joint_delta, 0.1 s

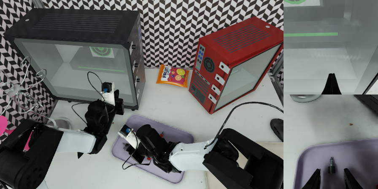R joints 52 118 58 24 -8 -6, 294 118 30, 37 71 -60, 88 -47 0, 39. L joints -20 106 40 60 -11 -1, 470 169 151, 98 -16 -12, -16 -99 0, 0. Camera 2 -2 725, 62 9 -78, 5 -100 -8

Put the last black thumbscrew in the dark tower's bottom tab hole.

R499518509514491496499 L501505507498499501500
